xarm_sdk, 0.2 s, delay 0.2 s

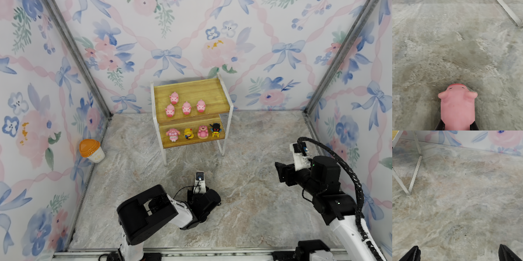R 296 -266 214, 83 17 -54, 22 -98 2, 71. L 299 56 17, 86 -5 -50, -6 -100 0, 21. Camera -79 63 907, 61 1 -79, -1 -100 -2
right.set_servo_cartesian([295.7, -266.3, 213.8, 177.9, -57.6, 14.3])
right.set_gripper_position(659)
left.set_servo_cartesian([299.2, 56.1, 17.5, -179.6, -59.9, -3.6])
left.set_gripper_position(195)

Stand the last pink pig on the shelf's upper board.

right.set_servo_cartesian([257.5, -211.9, 241.6, 153.2, -46.8, 64.2])
right.set_gripper_position(609)
left.set_servo_cartesian([282.1, 37.6, 81.6, -178.2, -62.4, -18.3])
left.set_gripper_position(155)
